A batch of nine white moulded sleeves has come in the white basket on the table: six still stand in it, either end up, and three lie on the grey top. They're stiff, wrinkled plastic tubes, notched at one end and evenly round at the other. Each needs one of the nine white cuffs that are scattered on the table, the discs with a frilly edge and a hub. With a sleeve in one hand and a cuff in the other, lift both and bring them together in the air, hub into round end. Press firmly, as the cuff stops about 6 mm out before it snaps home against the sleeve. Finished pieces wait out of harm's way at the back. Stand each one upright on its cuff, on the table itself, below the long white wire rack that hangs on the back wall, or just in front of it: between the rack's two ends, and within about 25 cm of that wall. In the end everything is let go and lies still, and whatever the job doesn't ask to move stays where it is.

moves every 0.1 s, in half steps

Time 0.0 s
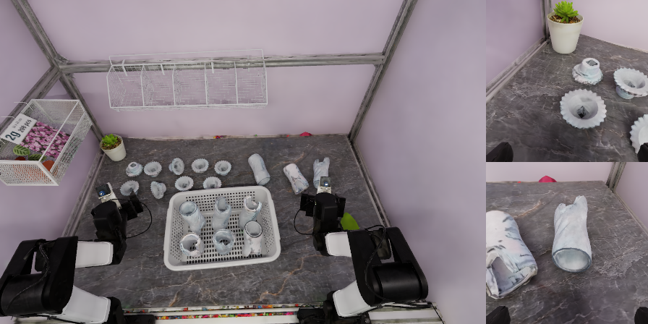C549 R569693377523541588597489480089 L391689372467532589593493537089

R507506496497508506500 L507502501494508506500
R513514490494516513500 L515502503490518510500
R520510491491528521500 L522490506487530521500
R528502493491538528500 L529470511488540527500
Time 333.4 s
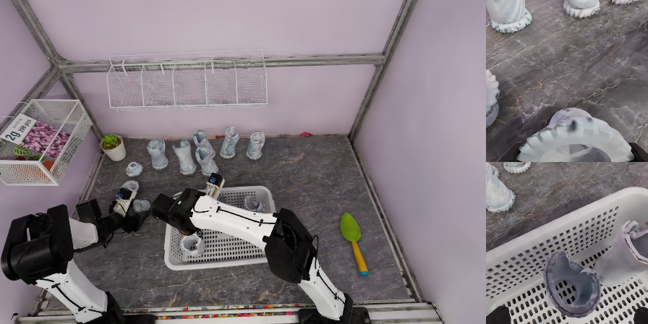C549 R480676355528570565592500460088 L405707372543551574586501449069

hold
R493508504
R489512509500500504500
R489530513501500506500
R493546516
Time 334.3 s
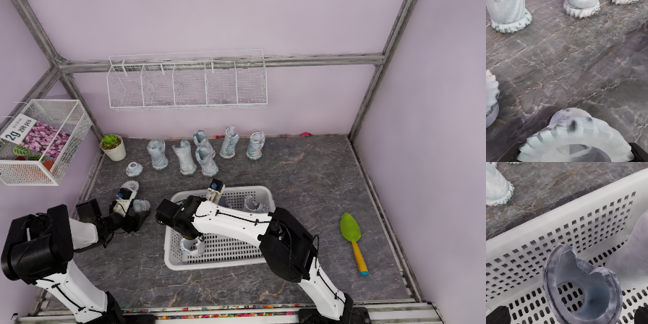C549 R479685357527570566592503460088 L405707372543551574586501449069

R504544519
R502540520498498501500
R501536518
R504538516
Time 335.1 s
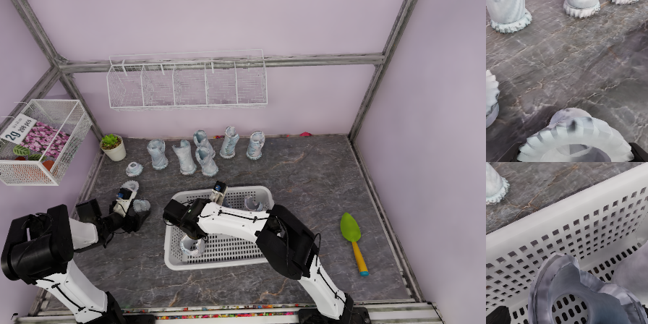C549 R480692361525569567592505461088 L405707372543551574586501449069

R508534509495500496500
R513538506494502494500
R515538506493502492500
R515538506492502491500
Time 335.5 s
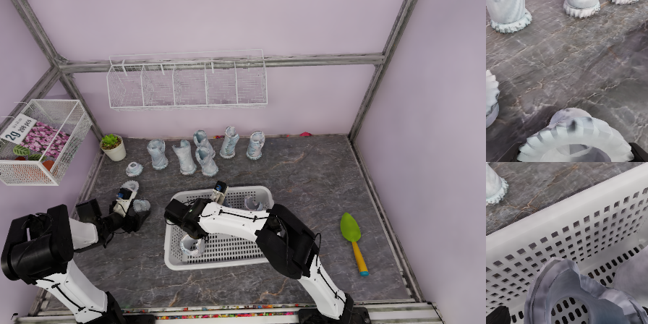C549 R481693361525569568592505461088 L405707372543551574586501449069

R514536504492502491500
R513536502493500492500
R512536500493500492500
R512536500493500492460
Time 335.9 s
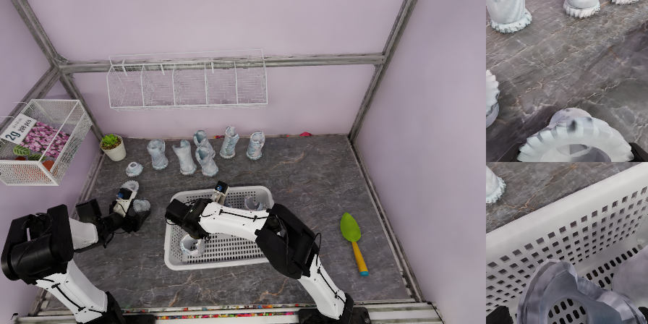C549 R481693361526569567592504461079 L405707372543551574586501449069

R508532502493500492460
R508530502494500494460
R505528502494500494460
R504528500494500494460
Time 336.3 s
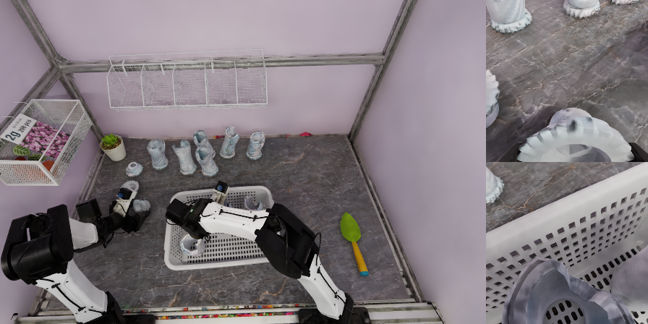C549 R482694362526569567592503461057 L405707372543551574586501449069

R504528500493500495460
R504526500494500497490
R503526498492502498490
R503526498492502498490
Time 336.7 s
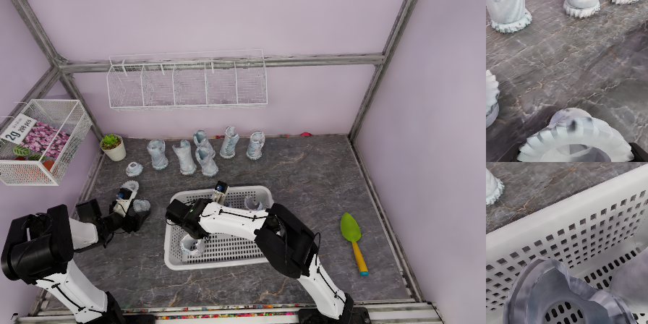C549 R482694362527568568592503461057 L405707372543551574586501449069

R503526498492502498490
R505526497492502498490
R504526495492502498490
R504526495492502498490
R505526497492502498490
R505526497493502499490
R504526495493502499490
R504528495493502499490
R504528495493502499490
R504528495493502499490
R513500490489502493490 L502496495495498498490
R523474487485502486490 L506492490490498494490
R517436481484502488490 L511462496492498493490
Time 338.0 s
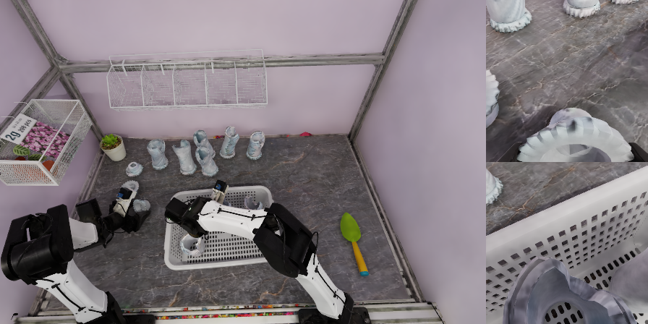C549 R482693362529570566592499460057 L405707372544551574586500449069

R511398475487500494490 L517434502494498494490
R493378483493494511490 L531408519505502493490
R478374494496492530490 L539398533512504493490
R485394502495488540490 L548410535512504489490
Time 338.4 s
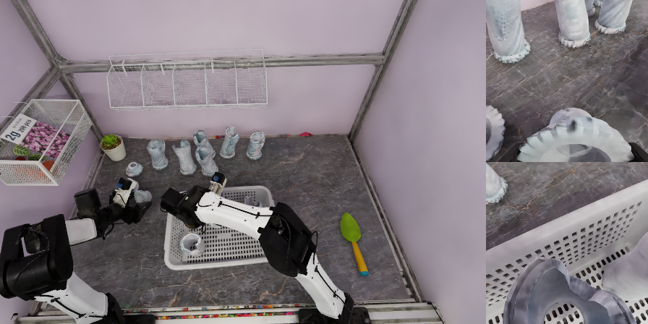C549 R481685361526575561593498462057 L410695376547547575585500447069

R489396513495486551490 L550420531509504488490
R490408515499490547490 L536436523508502491490
R494418515498488549490 L534430527511502491490
R494428513496486550490 L537422529514504492490
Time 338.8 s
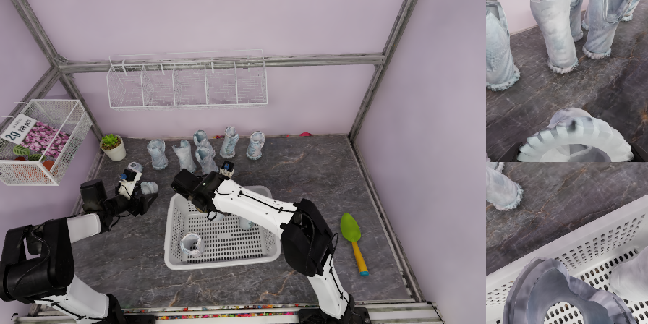C549 R483678364511582557592512464057 L417688380552543574583497444069

R492436507498486545490 L534426527514504492490
R491420512503488549490 L538416527518506492490
R488412516506490554490 L542412525521506493490
R490416510507490549490 L538418522521506493490
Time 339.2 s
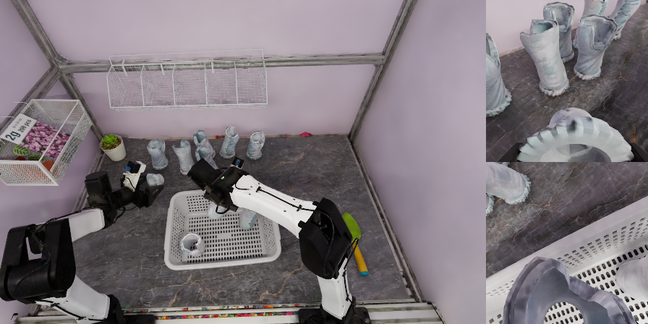C549 R485676366496585552590526466057 L423681384556537574580497441069

R492410514509490552490 L548410519526510492490
R492408514511490556490 L552404514527512491490
R489414509511490549490 L545412511526510492490
R491406512513490552490 L552404510529512490490
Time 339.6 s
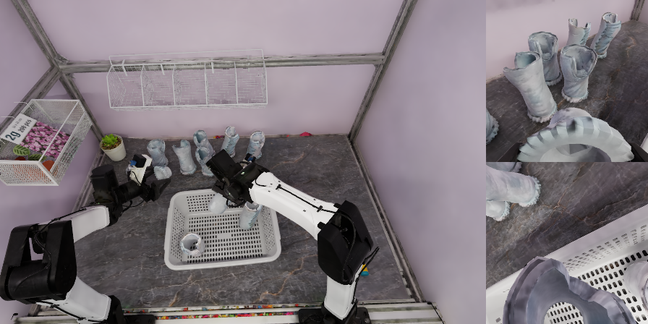C549 R488673368481585550585540465056 L431673386562530573577498436069

R489402513514490557490 L553400509531514489490
R488408507515490551490 L548410507527512491490
R494400510517490555490 L553406500532514491490
R493392511519488558490 L558406493534516490490
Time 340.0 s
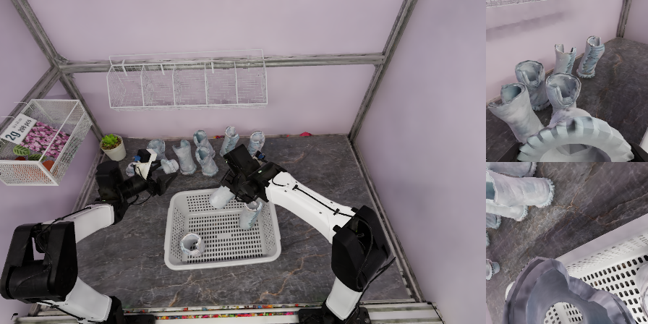C549 R491670370466580549577554465056 L439666387568520571572501431069

R488400507520488551490 L545418490529514490490
R494390510522488554490 L551418480531516489490
R496384509524486558490 L556420473533518488490
R505380504525486564490 L568420462535522489490
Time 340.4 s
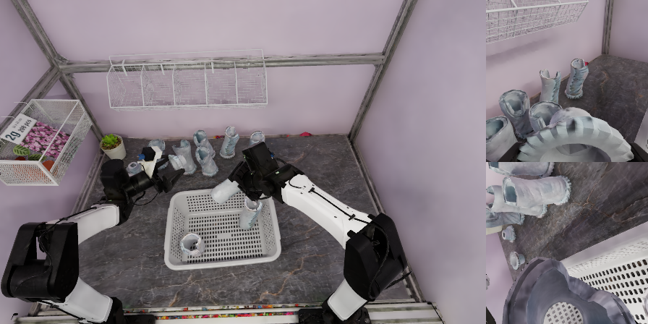C549 R495666372451572549566568467056 L447658385575509566565506425069

R511372507527486568490 L574424451534524487490
R511364503528484569490 L569434443534524487490
R511358499530482568490 L563440437534524487490
R518360495530484566490 L561448429534524487490
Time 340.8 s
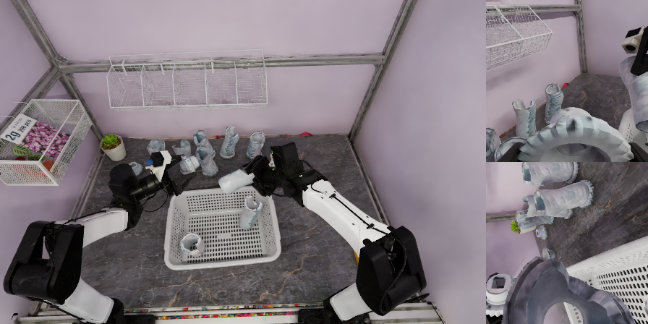C549 R502660375435556551547583469056 L459652378584498555555513417069

R526362492532484560490 L558456424533524486490
R512376489530486545490 L536462443526516490490
R503394489528488533490 L532468447524514489490
R497410486524492523490 L529476454520512491490
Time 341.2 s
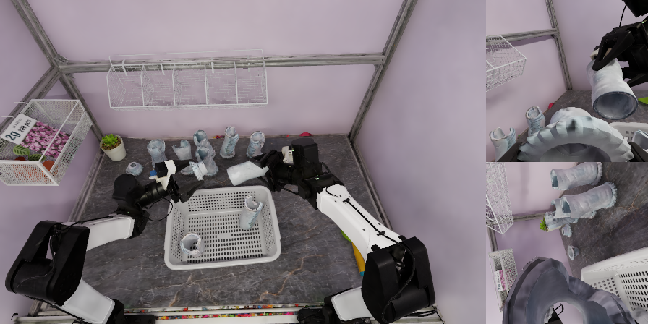C549 R508654376426543552533590472056 L466648369589488544546522414069

R501424486522494518490 L534486451516514491490
R501428486521496516490 L524492466510508494490
R499424489521496513490 L519494477508508493490
R493422488523494512490 L518496483506506494490
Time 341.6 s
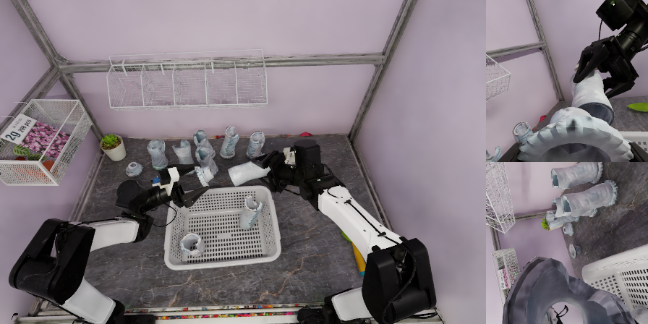C549 R509654376426542552531591471056 L471648364591483537540526412069

R490422487523494512490 L522500485504508495490
R490422487523494512490 L522498485502506496490
R491422489523494512490 L518494487504506495490
R491430489522496510490 L511492491502504496490
